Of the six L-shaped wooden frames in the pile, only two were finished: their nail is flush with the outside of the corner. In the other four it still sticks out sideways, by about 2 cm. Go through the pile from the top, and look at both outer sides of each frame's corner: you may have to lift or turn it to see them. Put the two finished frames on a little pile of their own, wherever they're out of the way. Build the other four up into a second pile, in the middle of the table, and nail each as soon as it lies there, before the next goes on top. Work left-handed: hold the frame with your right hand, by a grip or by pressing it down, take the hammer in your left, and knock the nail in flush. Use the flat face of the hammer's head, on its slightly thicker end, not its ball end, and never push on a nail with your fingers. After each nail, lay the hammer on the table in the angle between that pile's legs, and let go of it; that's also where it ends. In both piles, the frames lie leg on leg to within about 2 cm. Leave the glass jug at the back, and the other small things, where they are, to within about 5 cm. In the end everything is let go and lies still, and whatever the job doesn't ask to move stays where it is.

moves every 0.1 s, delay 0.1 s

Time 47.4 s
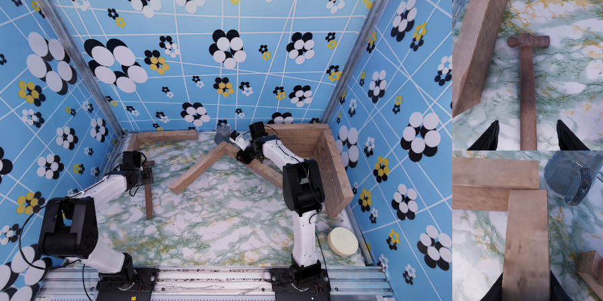C551 R513699404456581539564499577035 L403702377484583554596500528061

R486517499504494504490
R486519497502494503490
R487518495501494503490
R487513495501494503490
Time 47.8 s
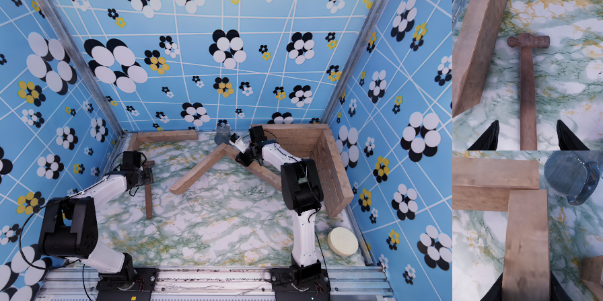C551 R513704405455580540564497577035 L403702377484583554596500528061

R487510495501494503490
R487510494501494503490
R487511494501494503490
R487514493500494503490
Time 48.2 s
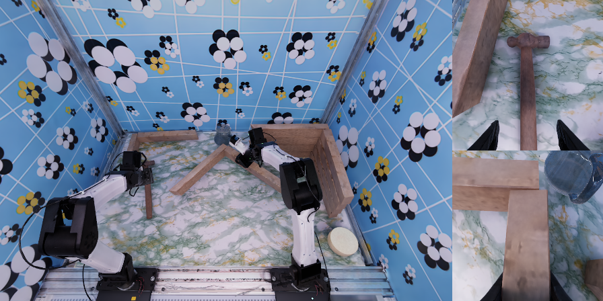C551 R513707406455579541564497577035 L403702377484583554596500528061

R487512493500494503490
R487509493500494503490
R487505492500494503490
R487503493501494503490
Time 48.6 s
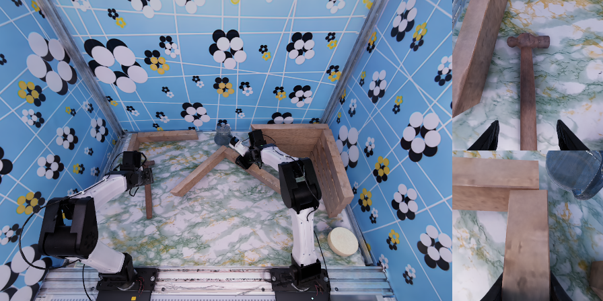C551 R513709406455579541564497577035 L403702377484583554596500528061

R487503492500494503490
R489503493500494502490
R491501495500496502490
R496500497
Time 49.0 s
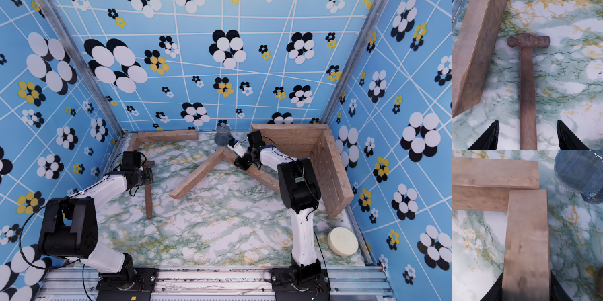C551 R510710404452578539561498579035 L403702377484583554596500528061

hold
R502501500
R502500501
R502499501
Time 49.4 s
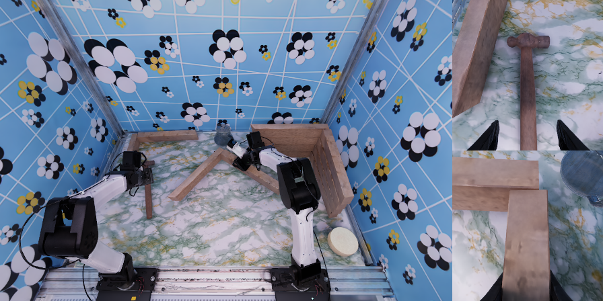C551 R509710404450578538559498580035 L403702377484583554596500528061

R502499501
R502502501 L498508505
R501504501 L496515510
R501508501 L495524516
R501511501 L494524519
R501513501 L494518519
